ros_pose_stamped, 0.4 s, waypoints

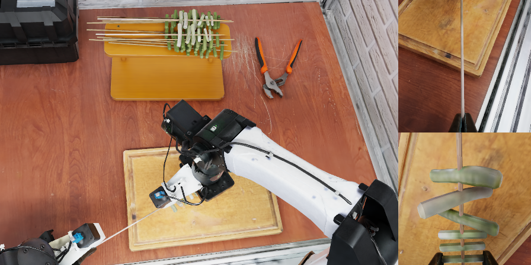R 213 -97 109, -2 2 -100, 87 50 -1, 34. L 88 125 104, 34 -61 -71, -87 -49 0, 1. Camera -4 -5 872, 40 -11 -91, -5 -99 10
right_pose: {position: {x: 0.2134, y: -0.0967, z: 0.1089}, orientation: {x: -0.500, y: -0.866, z: -0.004, w: 0.017}}
right_gripper: {position: 0.0340}
left_pose: {position: {x: 0.0880, y: 0.1247, z: 0.1039}, orientation: {x: 0.799, y: -0.467, z: 0.327, w: 0.191}}
left_gripper: {position: 0.0009}

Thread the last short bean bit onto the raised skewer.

right_pose: {position: {x: 0.2130, y: -0.0964, z: 0.1087}, orientation: {x: -0.499, y: -0.866, z: -0.004, w: 0.014}}
right_gripper: {position: 0.0540}
left_pose: {position: {x: 0.0894, y: 0.1228, z: 0.1059}, orientation: {x: 0.799, y: -0.463, z: 0.332, w: 0.194}}
left_gripper: {position: 0.0000}
